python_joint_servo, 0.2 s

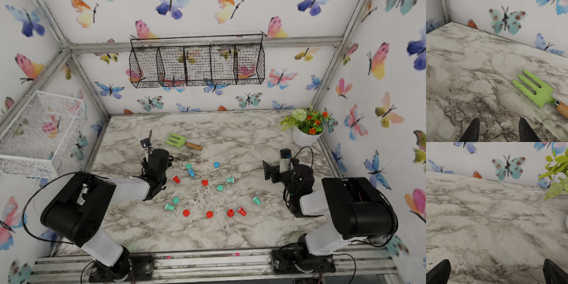R joints 0 91 12 61 -12 -7, 353 -274 90, 94 19 -28, 21 -98 5, 93. L joints -25 97 36 30 -37 -29, 402 222 103, 89 25 -39, 33 -93 15, 42. Camera -101 -6 808, 62 -1 -78, -4 -100 -1
right.servo_j([-0.005, 1.584, 0.211, 1.069, -0.201, -0.128])
right.gripper.move(0.093)
left.servo_j([-0.442, 1.689, 0.632, 0.531, -0.647, -0.511])
left.gripper.move(0.042)

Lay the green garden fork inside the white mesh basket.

left.servo_j([-0.516, 1.805, 0.881, 0.180, -0.775, -0.832])
left.gripper.move(0.041)
